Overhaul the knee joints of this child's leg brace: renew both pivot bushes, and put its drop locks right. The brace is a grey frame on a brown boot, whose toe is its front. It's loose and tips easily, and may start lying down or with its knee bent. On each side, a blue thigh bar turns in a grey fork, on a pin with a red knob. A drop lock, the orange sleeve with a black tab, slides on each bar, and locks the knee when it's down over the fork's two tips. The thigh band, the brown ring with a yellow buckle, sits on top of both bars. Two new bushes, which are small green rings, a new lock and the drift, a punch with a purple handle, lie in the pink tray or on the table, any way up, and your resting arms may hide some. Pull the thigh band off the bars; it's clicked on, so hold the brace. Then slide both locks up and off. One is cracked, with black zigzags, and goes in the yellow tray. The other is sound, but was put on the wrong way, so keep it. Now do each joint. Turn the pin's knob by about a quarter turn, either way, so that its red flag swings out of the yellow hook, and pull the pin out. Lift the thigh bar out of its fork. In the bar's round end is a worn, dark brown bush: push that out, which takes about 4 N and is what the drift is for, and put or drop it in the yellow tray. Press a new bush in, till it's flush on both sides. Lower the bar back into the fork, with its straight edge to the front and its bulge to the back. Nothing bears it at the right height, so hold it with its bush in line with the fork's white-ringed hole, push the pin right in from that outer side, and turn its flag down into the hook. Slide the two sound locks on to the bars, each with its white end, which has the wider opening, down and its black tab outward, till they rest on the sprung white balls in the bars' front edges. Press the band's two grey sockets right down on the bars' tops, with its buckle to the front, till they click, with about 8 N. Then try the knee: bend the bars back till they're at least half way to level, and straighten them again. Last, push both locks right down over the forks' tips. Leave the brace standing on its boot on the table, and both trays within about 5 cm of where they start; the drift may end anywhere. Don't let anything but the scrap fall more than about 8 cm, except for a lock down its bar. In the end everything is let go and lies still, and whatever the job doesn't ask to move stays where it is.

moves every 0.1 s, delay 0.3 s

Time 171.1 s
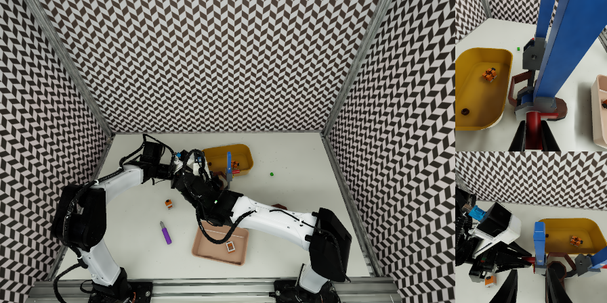C550 R475659361483543588598504517028 L468685370589544511515494401014

R509491485498503498500 L502500501528503504490
R506495492498503498500 L502500502529503504490
R505501497499504498500 L502500502530503504490
R504502499499503498500 L502500502530503503490
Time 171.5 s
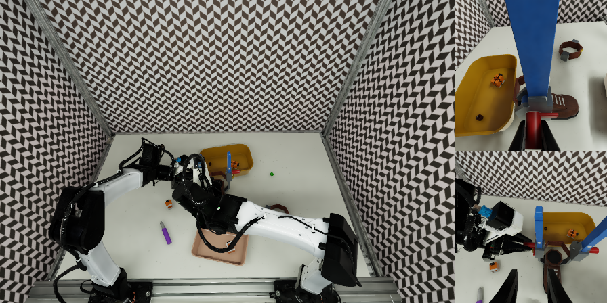C550 R476655352482546587598503519028 L468685370589543516511513401014

R502501500500503498500 L501500502530503503490
L501500502530503503490
L501500502530503502490
R499503500 L501500502530502502490
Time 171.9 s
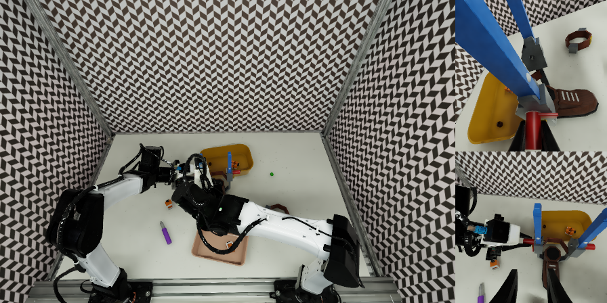C550 R478655351483547587598503518028 L468686371589540522507536407014

R499506500 L501500501530501502490
R498506501 L501500500530501502490
R498504501 L501500500530500501490
R499502500 L500500499529499501490
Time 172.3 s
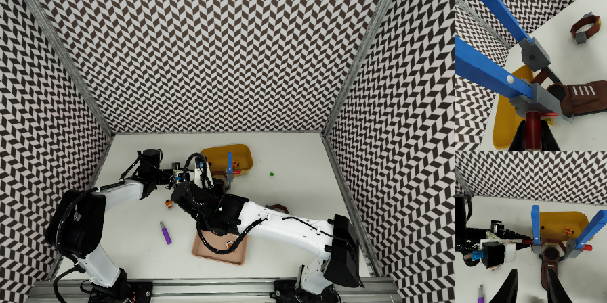C550 R478653351485547587599502515028 L468686372589534530502563423014

L500500499529499500490
L501500499529499500490
L501500499529499499490
L500499499530499499490
